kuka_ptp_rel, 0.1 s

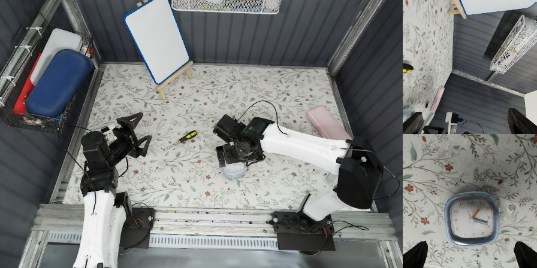R joints 54 89 65 -56 10 41, 196 -73 106, 22 4 -98, 22 -98 1, 93. L joints 11 26 17 -6 41 -96, 248 239 206, 84 -51 -20, 31 15 94, 93. Camera -169 45 885, 51 0 -86, 3 -100 1

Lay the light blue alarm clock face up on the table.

R: PTP_REL {A1 0.13, A2 0.03, A3 1.56, A4 -1.31, A5 -0.02, A6 0.18}
R: GRIP(93.6)
L: GRIP(93.6)
